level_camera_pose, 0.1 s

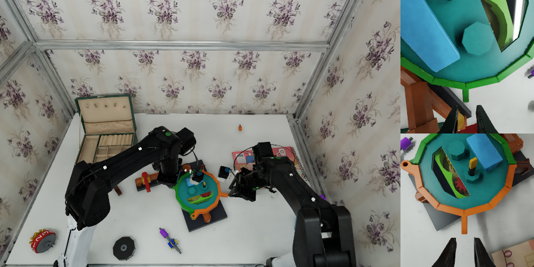R 125 768 386, -54 83 10, 18 0 98, 21. L -94 766 418, -3 100 0, -17 -1 -99, 21. Camera 867, 1 76 65, 100 -2 0
R531692346446583510518500598021 L477692355497600500483499401021

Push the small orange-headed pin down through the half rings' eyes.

R537690350447582522533497594023
